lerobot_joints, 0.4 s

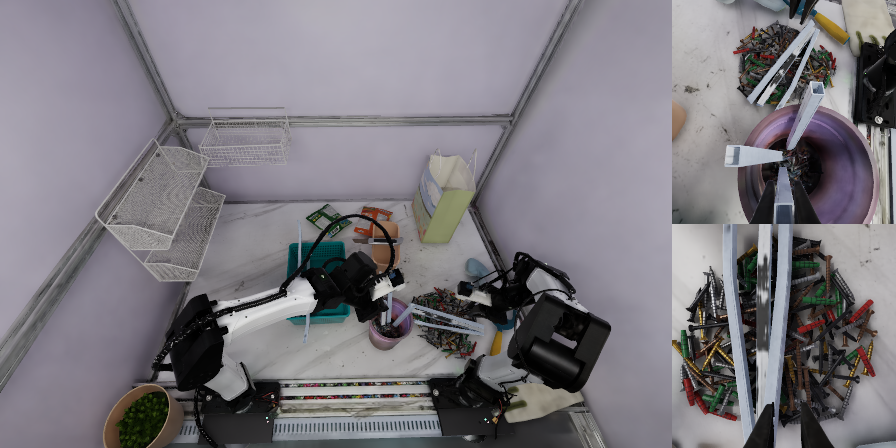R joints -36 83 51 -67 -24 -112, 198 -355 82, 12 42 -90, 96 -28 -1, 19. L joints -57 89 67 -27 18 11, 179 -77 174, 6 -69 -73, -97 -20 11, 9. Camera -127 53 877, 65 -1 -76, -2 -100 0
{"right_j1.pos": -36.2, "right_j2.pos": 82.8, "right_j3.pos": 50.8, "right_j4.pos": -66.9, "right_j5.pos": -23.6, "right_j6.pos": -111.6, "right_grip.pos": 20, "left_j1.pos": -57.4, "left_j2.pos": 88.8, "left_j3.pos": 67.1, "left_j4.pos": -27.3, "left_j5.pos": 17.6, "left_j6.pos": 11.3, "left_grip.pos": 10}

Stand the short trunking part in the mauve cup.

{"right_j1.pos": -28.0, "right_j2.pos": 94.6, "right_j3.pos": 81.6, "right_j4.pos": -79.9, "right_j5.pos": -23.8, "right_j6.pos": -83.5, "right_grip.pos": 21, "left_j1.pos": -56.4, "left_j2.pos": 87.8, "left_j3.pos": 64.0, "left_j4.pos": -25.2, "left_j5.pos": 18.7, "left_j6.pos": 11.6, "left_grip.pos": 8}
